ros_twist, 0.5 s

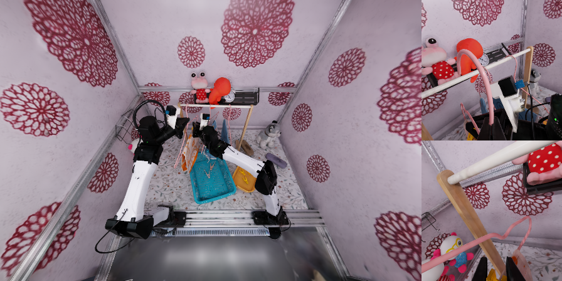R 446 146 368, 87 50 -3, 45 -81 -39, 19. L 348 169 486, 74 -67 -3, -67 -74 -9, 3. Camera -112 56 891, 63 0 -77, 0 -100 0

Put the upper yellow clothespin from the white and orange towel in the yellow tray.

right_twist: {linear: {x: -0.003, y: -0.036, z: 0.000}, angular: {x: 0.16, y: 0.00, z: 0.00}}
right_gripper: {position: 0.017}
left_twist: {linear: {x: -0.002, y: -0.005, z: -0.001}, angular: {x: 0.00, y: 0.00, z: 0.00}}
left_gripper: {position: 0.000}
